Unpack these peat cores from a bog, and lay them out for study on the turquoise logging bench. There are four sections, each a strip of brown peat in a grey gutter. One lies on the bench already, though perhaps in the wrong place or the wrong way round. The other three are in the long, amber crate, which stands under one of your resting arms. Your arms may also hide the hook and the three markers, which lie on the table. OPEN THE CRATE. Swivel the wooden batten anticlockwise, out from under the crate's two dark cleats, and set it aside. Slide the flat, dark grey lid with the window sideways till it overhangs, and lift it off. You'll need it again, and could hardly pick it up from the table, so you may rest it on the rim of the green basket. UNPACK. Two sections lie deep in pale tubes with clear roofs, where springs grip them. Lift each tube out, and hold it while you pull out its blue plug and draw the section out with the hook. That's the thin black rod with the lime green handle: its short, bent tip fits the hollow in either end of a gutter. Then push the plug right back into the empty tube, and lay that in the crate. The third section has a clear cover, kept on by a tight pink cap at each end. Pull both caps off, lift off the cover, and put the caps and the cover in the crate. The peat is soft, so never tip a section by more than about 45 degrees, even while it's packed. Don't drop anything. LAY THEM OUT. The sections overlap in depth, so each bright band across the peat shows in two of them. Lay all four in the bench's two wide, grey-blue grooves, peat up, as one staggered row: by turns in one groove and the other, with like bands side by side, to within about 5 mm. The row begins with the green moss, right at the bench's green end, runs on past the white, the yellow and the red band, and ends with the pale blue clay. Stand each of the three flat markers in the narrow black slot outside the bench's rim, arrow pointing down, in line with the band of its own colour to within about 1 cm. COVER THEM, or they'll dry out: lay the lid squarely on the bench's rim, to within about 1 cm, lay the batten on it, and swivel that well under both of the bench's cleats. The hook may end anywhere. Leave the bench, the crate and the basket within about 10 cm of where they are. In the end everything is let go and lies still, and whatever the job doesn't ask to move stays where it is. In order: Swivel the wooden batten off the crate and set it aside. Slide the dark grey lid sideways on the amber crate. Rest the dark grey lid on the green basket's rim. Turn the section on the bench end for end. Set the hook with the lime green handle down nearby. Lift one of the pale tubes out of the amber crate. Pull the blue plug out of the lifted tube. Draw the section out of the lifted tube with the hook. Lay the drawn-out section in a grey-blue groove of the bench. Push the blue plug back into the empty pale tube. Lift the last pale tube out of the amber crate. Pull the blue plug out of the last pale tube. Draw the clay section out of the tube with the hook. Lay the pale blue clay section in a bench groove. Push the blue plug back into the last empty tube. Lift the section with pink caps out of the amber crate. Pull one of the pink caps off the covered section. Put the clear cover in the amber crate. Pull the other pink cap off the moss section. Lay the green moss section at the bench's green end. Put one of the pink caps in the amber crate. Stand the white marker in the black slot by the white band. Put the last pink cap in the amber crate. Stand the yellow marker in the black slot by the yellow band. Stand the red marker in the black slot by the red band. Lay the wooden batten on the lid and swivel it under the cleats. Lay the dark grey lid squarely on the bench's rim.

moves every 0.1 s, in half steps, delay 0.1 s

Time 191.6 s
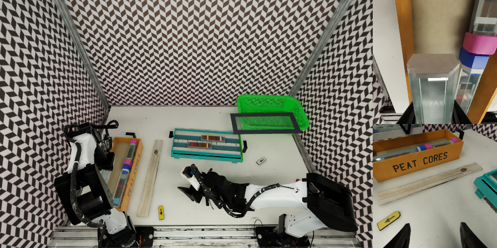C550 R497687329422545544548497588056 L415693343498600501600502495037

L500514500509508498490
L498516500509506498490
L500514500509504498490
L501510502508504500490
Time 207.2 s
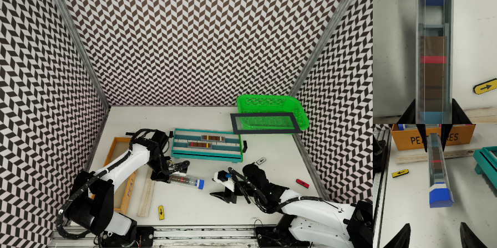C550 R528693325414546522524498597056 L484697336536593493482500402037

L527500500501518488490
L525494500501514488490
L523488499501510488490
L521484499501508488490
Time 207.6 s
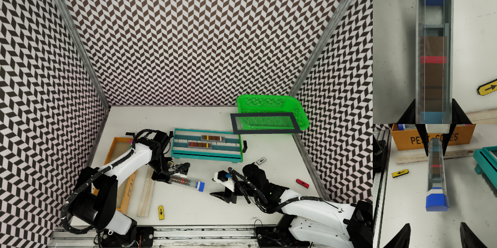C550 R528693325414546522524498597056 L484700337536593491477500403037

L519484496501506488490
L519484496501506488490
L519484496499506487490
L517484498500504490490
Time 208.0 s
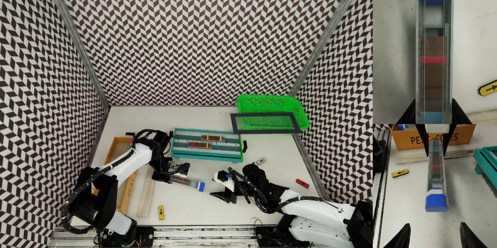C550 R528693325414546522524498597056 L485700337537592491475501403037

L513486499500504492490
L510488502
L505490505
L504490507
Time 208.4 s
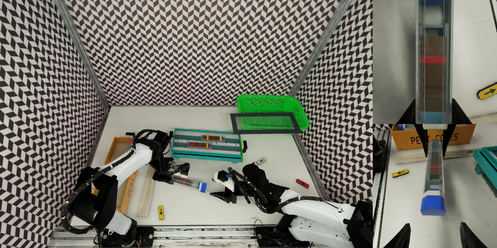C550 R528693325414546522524498597056 L487699336541591489473501404037

L503492507
L501494506
L499496504
hold
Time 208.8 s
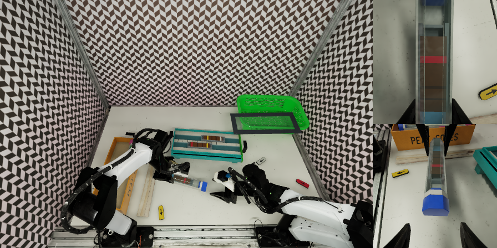C550 R528693325414546522524498597056 L487698337541591490473502404037

hold
hold
hold
R489504504498502500500
R480508508498504501500
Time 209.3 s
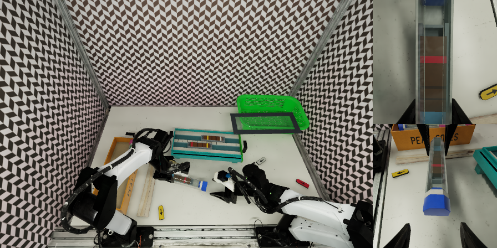C550 R528693326414546522524499597056 L487698337541591491473502404037

R471508512
R466494513503504507500
R466482515506504510500
R467476517508504510500
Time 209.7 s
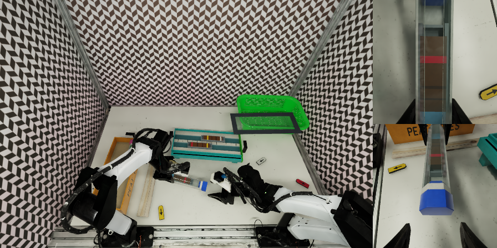C550 R526698326416551521526502597056 L487698337541591491473502404037

R467472517508502510500
R467472517508502510500
R463470516508502510500
R466470515508502510500
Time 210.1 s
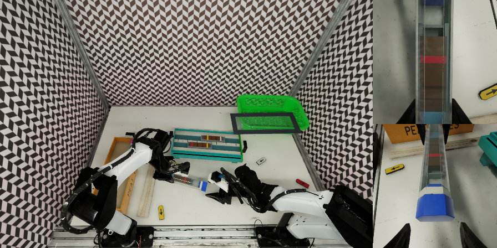C550 R524700327417551522527502596056 L487698337541591490473502404037

R472468514508500510500
R478466513508500510500
R481466512508500510500
R481468512506500510500
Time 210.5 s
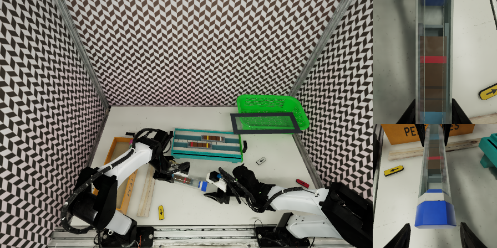C550 R523700327417551523527502596056 L487698337541591490473502404037

R481468512506500510500
R484472508506500510500
R489484504503500505500
R496496499
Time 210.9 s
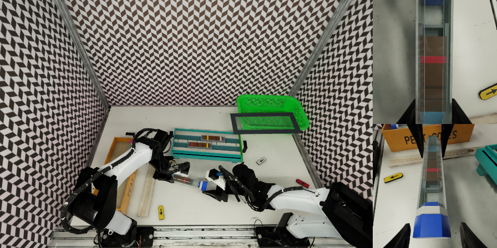C550 R521696329415547524527500596056 L487698337541591490473502404037

hold
hold
hold
R500502500500500500470
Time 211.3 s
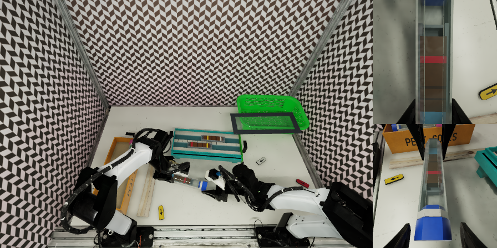C550 R520696328415546524527500596056 L487698337541591490473502404037

R500502500500500500470
R500502500500500500483
R502502500500502500489
R502502500500502500489
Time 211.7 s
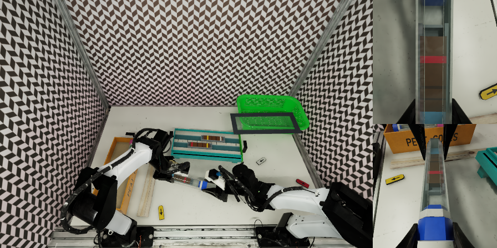C550 R520696328414546524527500596037 L487697337541591491473502404037

R502502500500500500489
R507508497499500498490 L494504499501498504490
R514516495497502495490 L487506501500498508490
R522522493494502492490 L481510504502496511490
R527528490492502490490 L476512505501496513490
R529530488492502490490 L475512502501496515490
R532534485493502488490 L475514502503496515490
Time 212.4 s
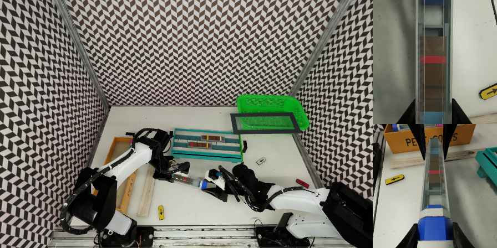C550 R520696328414546524527500596037 L487697337541591491473503404037

R535534483493502488490 L472514504502496517490
R537534484491502488490 L472514504501494515490
R534526487492500490490 L477512503499494512490
R531524489494500492490 L481510502500496510490
